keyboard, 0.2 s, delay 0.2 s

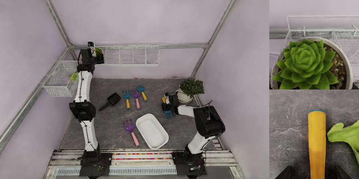R 276 851 517, -10 80 60, 99 0 17, 60. L -290 482 735, -1 28 96, 100 0 0, 82. Camera 868, 0 77 64, 100 0 0

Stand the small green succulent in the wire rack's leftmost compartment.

L> f14 w6 k1 x41
